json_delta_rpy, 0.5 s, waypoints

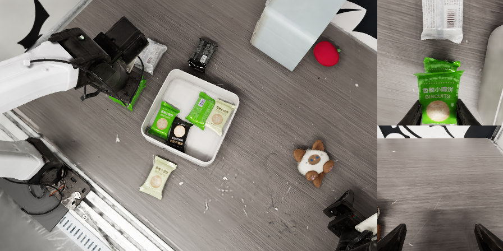R 378 -308 52, 87 -5 -49, -5 -100 2, 85. L 261 290 66, 16 8 -98, 24 -97 -4, 38. Camera 145 5 763, 19 15 -97, 62 -79 0

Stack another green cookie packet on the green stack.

{"right": {"position": {"x": 0.1, "y": 0.0, "z": 0.1}}, "left": {"position": {"x": 4.9, "y": -1.8, "z": 0.0}, "rotation": {"roll": -1.5, "pitch": -2.0, "yaw": -0.8}, "grip": 0.43}}
